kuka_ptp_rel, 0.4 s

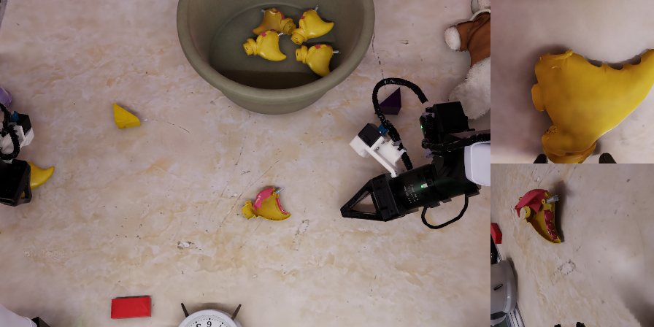R joints 7 105 50 -37 -55 -17, 251 -132 48, -13 81 -57, 33 -51 -79, 11. L joints 24 106 64 -48 0 34, 284 430 20, -2 -1 -100, -18 -98 2, 34. Camera -7 -1 850, 39 4 -92, 2 -100 -4

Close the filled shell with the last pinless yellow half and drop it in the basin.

R: GRIP(10.2)
L: PTP_REL {A1 -0.12, A2 0.26, A3 -0.28, A4 0.56, A5 0.00, A6 -0.12}
L: GRIP(34.9)
